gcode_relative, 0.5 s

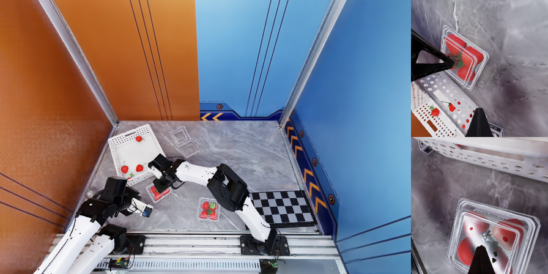R 246 177 57, 1 53 -85, 75 -57 -35, 0. L 171 246 103, 47 -21 -86, -76 39 -51, 0. Camera -132 -66 892, 65 1 -76, 1 -100 -1

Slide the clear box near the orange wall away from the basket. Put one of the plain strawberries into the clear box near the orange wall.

T1 G91 G1 X0.4 Y-1.0 Z22.9 A0.0 B0.0 C0.0 S0.6
T2 G91 G1 X-0.4 Y0.1 Z-0.2 A0.0 B0.2 C0.0 S0.0
